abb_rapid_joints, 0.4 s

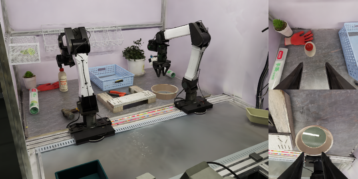R joints 19 80 64 -74 1 8, 215 -231 138, 0 0 -100, 17 -99 0, 45. L joints 0 106 88 -29 -1 -2, 509 309 186, 67 1 -74, 3 -100 1, 59. Camera -931 530 587, 83 -41 -38, -44 -90 0
T_ROB_R: MoveAbsJ [18.7,80.0,64.0,-74.0,0.6,8.4], vmax, fine, tool0;
T_ROB_R: g_MoveTo 44.7;
T_ROB_L: MoveAbsJ [0.2,105.7,88.1,-29.0,-0.7,-1.8], vmax, fine, tool0;
T_ROB_L: g_MoveTo 59.2;

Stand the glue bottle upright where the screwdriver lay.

T_ROB_L: MoveAbsJ [1.7,104.6,89.0,-28.9,-0.5,-0.6], vmax, fine, tool0;
T_ROB_L: g_MoveTo 59.6;
